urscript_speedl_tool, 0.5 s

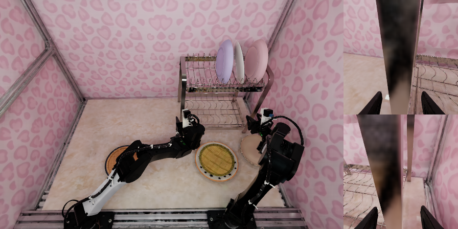R 435 726 592, -22 10 97, 98 3 22, 57. L 52 731 591, -26 9 96, 96 -1 26, 56. Camera 873, 0 77 64, 100 1 0

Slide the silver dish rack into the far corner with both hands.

speedl(in_tool([0.005, 0.001, -0.046, 0.01, 0.02, 0.01]), a=5) # right
rq_move(100) # right
speedl(in_tool([0.004, 0.000, -0.047, 0.00, 0.00, 0.00]), a=5) # left
rq_move(100) # left
